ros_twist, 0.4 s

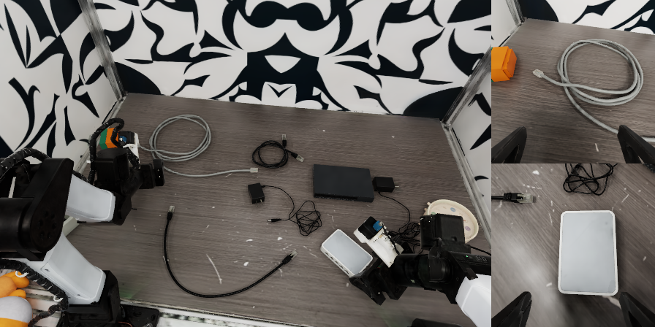R 170 -227 51, 33 47 -82, 76 -64 -6, 90. L 377 346 67, 88 7 -47, 12 -99 7, 91. Camera -130 4 723, 64 8 -77, 13 -99 0

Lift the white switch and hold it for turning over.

right_twist: {linear: {x: 0.018, y: 0.014, z: -0.043}, angular: {x: -0.01, y: -0.01, z: 0.00}}
right_gripper: {position: 0.090}
left_twist: {linear: {x: 0.000, y: 0.000, z: 0.000}, angular: {x: 0.00, y: 0.00, z: 0.00}}
left_gripper: {position: 0.091}
